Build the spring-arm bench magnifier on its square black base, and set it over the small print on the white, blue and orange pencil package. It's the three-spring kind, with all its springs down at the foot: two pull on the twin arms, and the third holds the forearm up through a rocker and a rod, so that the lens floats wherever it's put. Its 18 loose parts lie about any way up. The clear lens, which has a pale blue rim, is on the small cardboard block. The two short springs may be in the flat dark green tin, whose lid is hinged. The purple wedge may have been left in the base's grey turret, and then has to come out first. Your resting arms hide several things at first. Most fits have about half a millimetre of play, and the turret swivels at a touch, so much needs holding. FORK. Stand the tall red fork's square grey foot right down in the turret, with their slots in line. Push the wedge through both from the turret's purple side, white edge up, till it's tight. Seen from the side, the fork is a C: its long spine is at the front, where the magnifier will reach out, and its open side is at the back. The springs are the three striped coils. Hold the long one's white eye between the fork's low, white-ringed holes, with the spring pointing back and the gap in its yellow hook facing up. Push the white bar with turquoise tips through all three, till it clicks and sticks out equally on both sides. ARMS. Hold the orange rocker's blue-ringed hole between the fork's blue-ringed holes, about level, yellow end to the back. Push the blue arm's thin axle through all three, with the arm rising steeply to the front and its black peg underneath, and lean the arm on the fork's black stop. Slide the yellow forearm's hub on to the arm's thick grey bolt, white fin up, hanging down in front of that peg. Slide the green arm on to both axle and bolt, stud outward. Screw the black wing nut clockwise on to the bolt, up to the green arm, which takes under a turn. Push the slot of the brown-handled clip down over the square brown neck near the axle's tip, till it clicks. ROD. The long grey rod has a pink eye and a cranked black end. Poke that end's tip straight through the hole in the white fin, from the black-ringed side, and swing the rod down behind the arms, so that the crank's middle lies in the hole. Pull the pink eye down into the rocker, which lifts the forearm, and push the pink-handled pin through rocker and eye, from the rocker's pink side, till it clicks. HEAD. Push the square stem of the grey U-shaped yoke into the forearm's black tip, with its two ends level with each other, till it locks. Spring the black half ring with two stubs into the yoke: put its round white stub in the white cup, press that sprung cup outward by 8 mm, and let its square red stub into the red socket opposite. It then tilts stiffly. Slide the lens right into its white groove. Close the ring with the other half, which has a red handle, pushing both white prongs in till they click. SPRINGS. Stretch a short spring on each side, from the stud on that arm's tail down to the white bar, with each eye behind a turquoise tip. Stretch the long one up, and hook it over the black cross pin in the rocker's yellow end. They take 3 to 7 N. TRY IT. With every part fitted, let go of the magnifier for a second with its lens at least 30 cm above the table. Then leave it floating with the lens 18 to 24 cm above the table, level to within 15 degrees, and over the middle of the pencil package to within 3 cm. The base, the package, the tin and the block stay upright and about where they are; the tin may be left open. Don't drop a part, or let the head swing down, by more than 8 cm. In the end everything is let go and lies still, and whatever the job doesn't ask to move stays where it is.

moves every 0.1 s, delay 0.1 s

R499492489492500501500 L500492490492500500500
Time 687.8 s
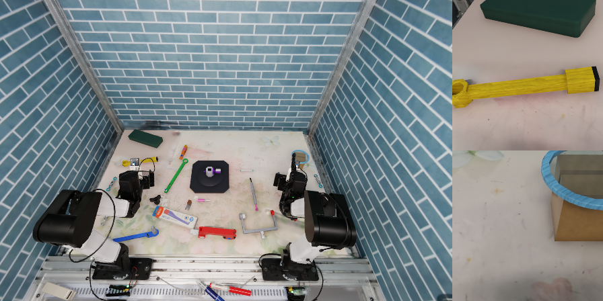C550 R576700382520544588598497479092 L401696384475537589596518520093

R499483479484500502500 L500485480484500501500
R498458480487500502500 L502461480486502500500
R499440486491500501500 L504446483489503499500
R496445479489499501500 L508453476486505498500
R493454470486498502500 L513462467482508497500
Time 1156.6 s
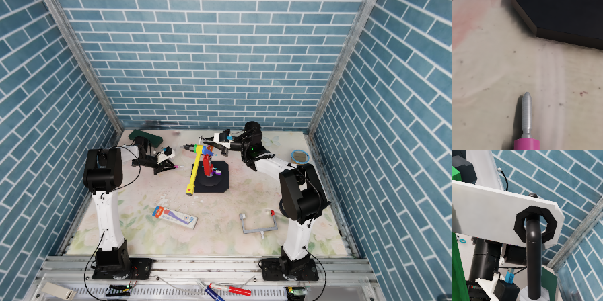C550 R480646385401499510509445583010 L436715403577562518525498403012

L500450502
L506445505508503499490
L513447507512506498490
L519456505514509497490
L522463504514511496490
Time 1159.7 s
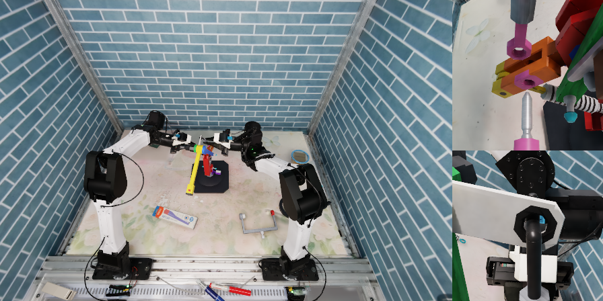C550 R480646385401499510509445583010 L467673403589544513490545412012

L500505499
L499505499
L499505500
L499505500
L499505499
L499505499
R500501501501502500491 L499505500
R500503501502503500491 L499504500
R500505502504505500491 L499503500
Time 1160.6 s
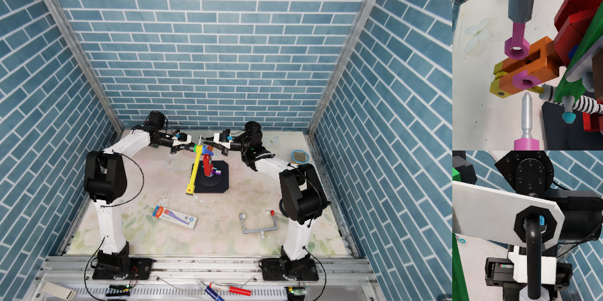C550 R480646385401499511509445583010 L467673403589544513490545411012

R500508502504506500491 L499503500
R500512503504506500491 L499503500
R500512504505507501491 L499502501
R500510503504505501491 L499502501
R500508502503504500491 L500502501
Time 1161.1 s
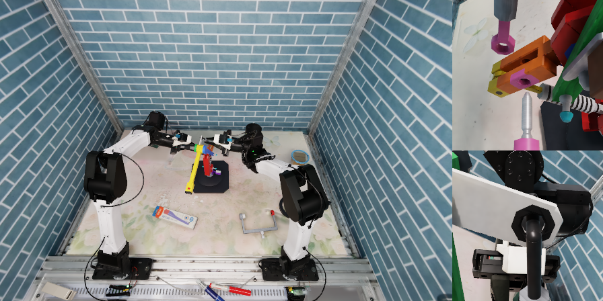C550 R481647387401498517515441580010 L467673402589545512490545411012

R499506501502503500491 L500502501
R499507501 L500502501
R498507500 L499502501
R498507499 L499502501
R498506499
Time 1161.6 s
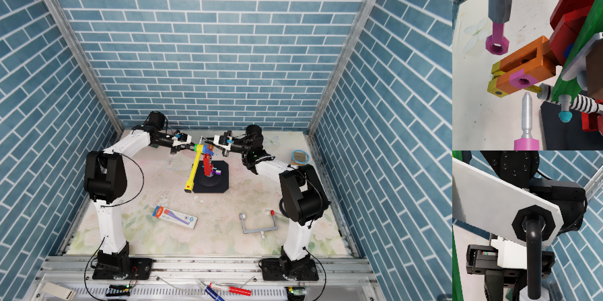C550 R481648387402498520517440578010 L467673402589545512490545411012

R499504500
hold
hold
hold
hold
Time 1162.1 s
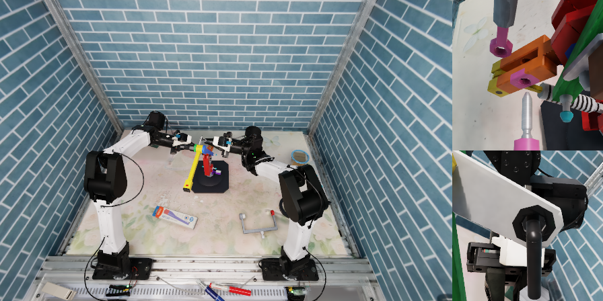C550 R481648387402498521518439577010 L467674403589545513490545411012

hold
hold
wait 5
R499503500498497499491
R499505500497496497491
R499505500497496497491
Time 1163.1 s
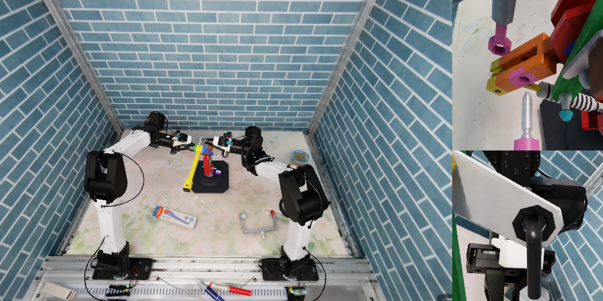C550 R481648387402498520517439577010 L467674403588545512490544411012

R499504502497497498491
R499501502498497499491
R499499503
R499499503
R499500503
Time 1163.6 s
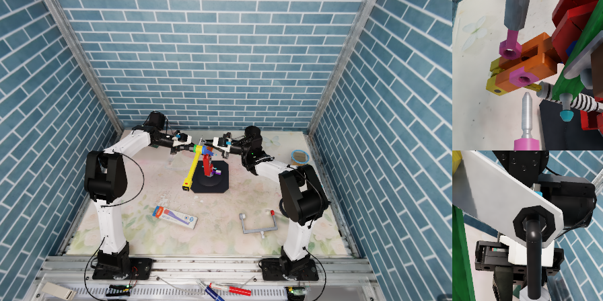C550 R481649387402500518515440579010 L467674403588545512490544411012

R499500502
hold
hold
hold
hold
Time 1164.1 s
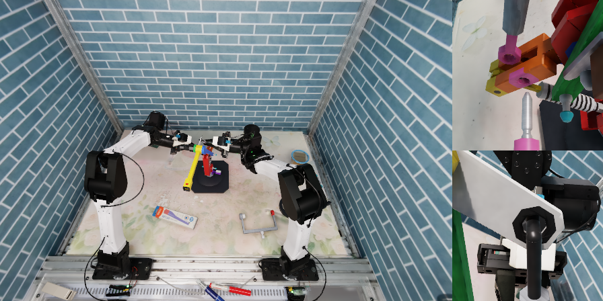C550 R480649387401500516513441580010 L467674403588545512490544411012

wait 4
R500502500 L501500501501502500490
R500504499 L502500502501504500490
R500506499 L503501503502505500490
R500507498 L503502501501506499490
R500507498 L503502499500506499490
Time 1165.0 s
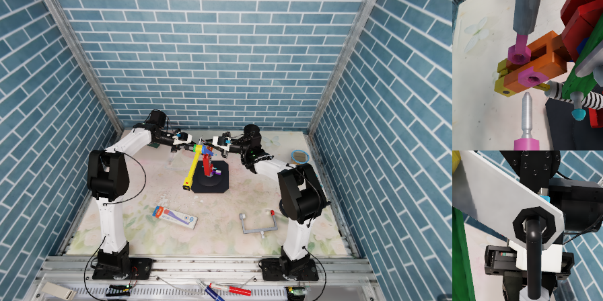C550 R480650387401500516513441580010 L467674405588546511487546412012

R500506498 L504500499501507499490
R500506498 L504498497500505498490
R500506498 L503498494499504497490
R500506498 L503498492498503497490
R500506498 L502498493498502497490
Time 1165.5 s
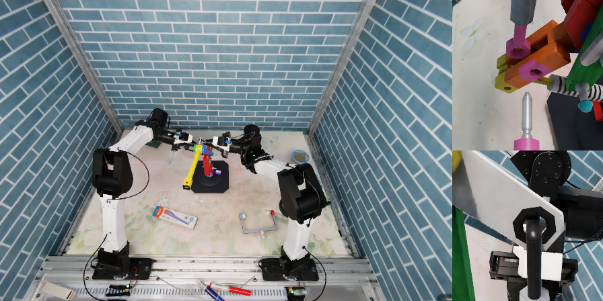C550 R480650387401500516513441580010 L467675406588547509483548414012

R500505498 L503497494498502497490
R500504499 L503497494498502497490
L502497495498502497490
L502498496499501498490
L501499498
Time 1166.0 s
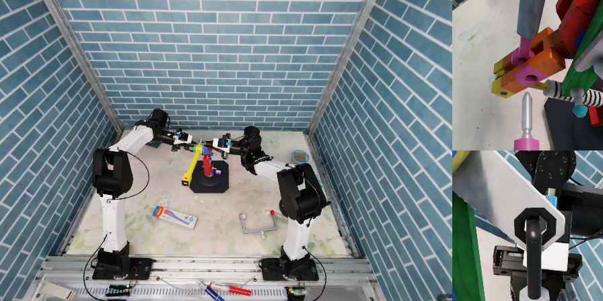C550 R480651386401500516513441580010 L468674405589546507482547414012

hold
hold
hold
hold
hold
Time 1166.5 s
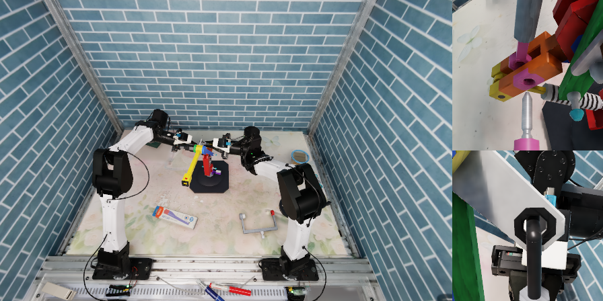C550 R480651386401500516513441580010 L468674405589545506482547413012

hold
hold
hold
R500501499499501500491 L502499500
R499503499 L503499499
R500504500498500500491 L504499498
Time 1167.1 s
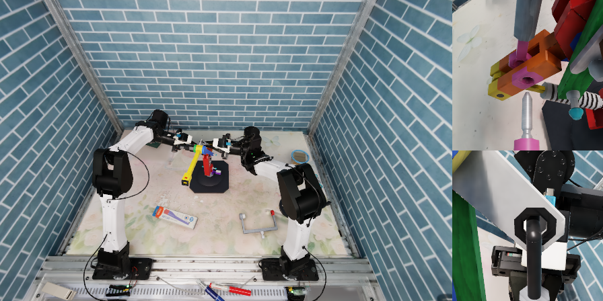C550 R480652386401500516513441580010 L468675405589545506482547414012

R500503501498501500491 L505497498
R500502501 L504495499
L502493500
R501501502 L501493500
R500501502 L500493500
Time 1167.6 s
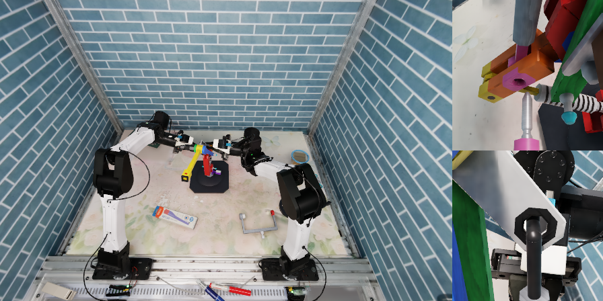C550 R481653386401501516513442581010 L469676404589545506482547413012

R500501502 L500493500
L500493500
L500493500
L500494500
L500497500
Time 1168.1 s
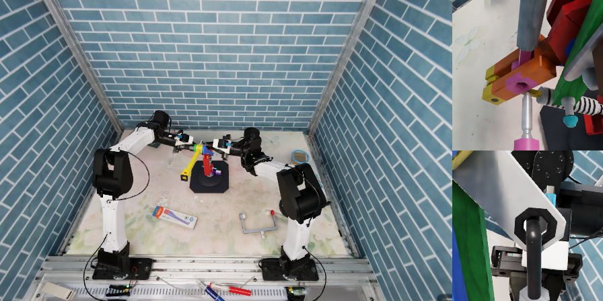C550 R481653386401501517513443581010 L469675404589544506483547413012

hold
L499502501
L499502501
L499502501
L500502501
L500502501
hold
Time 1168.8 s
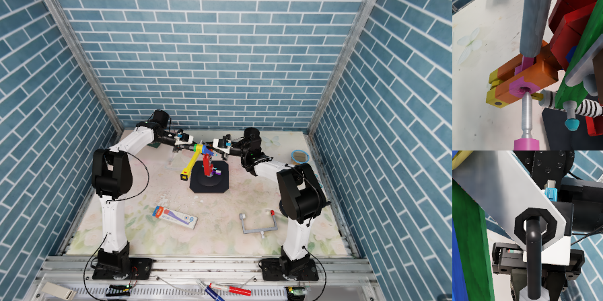C550 R481653386401501517513443581010 L469674404589545506483547414012

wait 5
L501500501
hold
L503500501
L504500501
L504500501
L505500501
L505501500
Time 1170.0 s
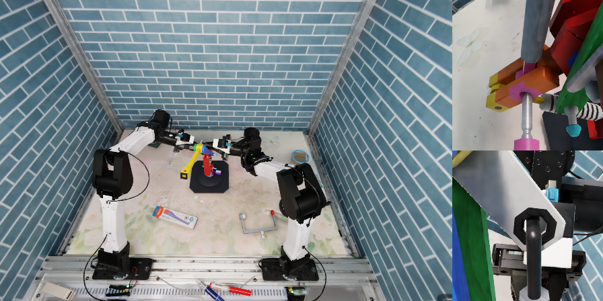C550 R481653386401501517514443581010 L470674404589545507482548414012

L505501500
L503501500
L502502500
hold
hold
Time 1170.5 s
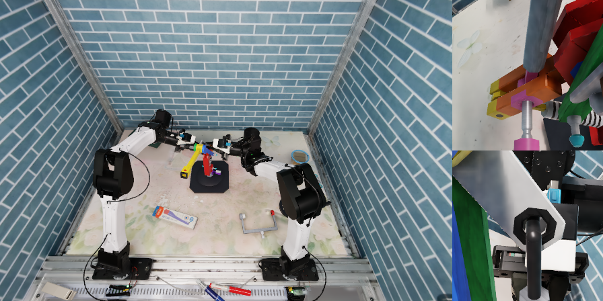C550 R481653387401501517514443581010 L472674404589545506483547414012

hold
hold
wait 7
R501498500 L501501499
R501498501 L502501499
R501498501 L503501499
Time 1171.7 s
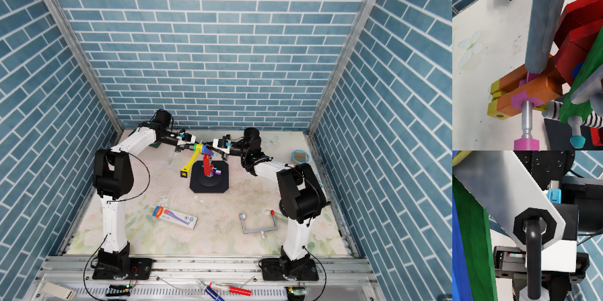C550 R481653387401501517514443581010 L472674404589544507483548414012

R500498500 L504501499
R499498499 L503501499
R499498499 L505501499
R500498500 L506501498
R500498500 L507501498
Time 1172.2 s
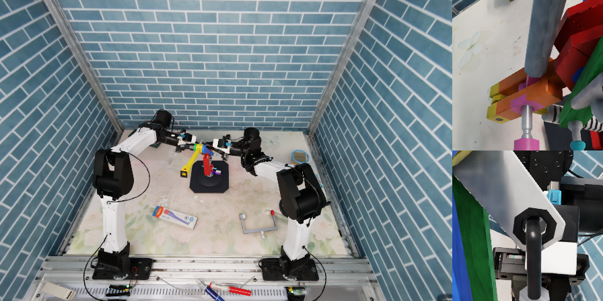C550 R481653387402501517514443581010 L472674404590544507483547414012

R500498500 L508501498
L509501498
L508501498
L505501499
hold
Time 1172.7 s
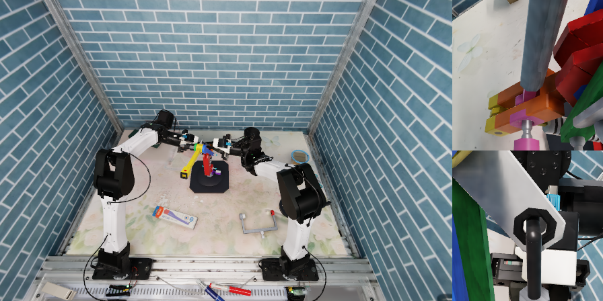C550 R481653387402501517514443581010 L475674403590544507483548414012

L499501499
L498501499
L498501499
L498501499
L498501499
L499501499
L498501499
L498502500
L499502499
L499501499
L501501499
L503501499
L504501498
L506501498
L508501498
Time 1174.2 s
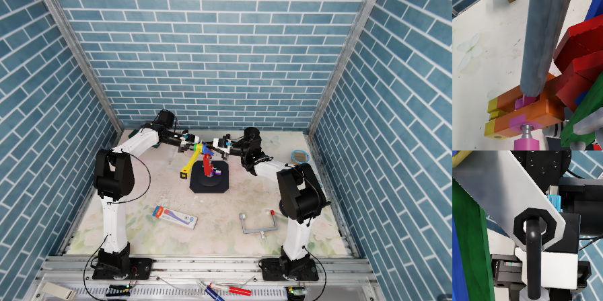C550 R481653387401501517514443581010 L475674403589545507483548414012

L510502498
L509501498
L509502498
L507502498
L507501498
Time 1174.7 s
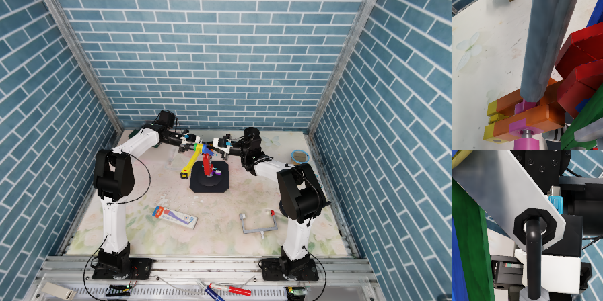C550 R481653387401501517514443581010 L476674403589545508483547413012

L507501498
L507501499
L506501499
L505501499
L503502499
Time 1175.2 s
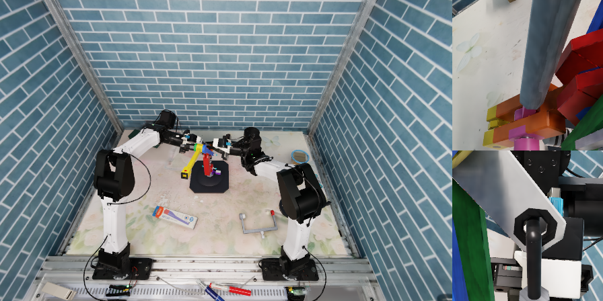C550 R481653387401501517514443581010 L477674403589545508483548414012

L502501499
L502501499
L502501499
L502501499
L502501499
L501501499
hold
L501501499
hold
L501501499
L501501499499501499514
L501501499499501499512
L501501500499501499510
L496500503
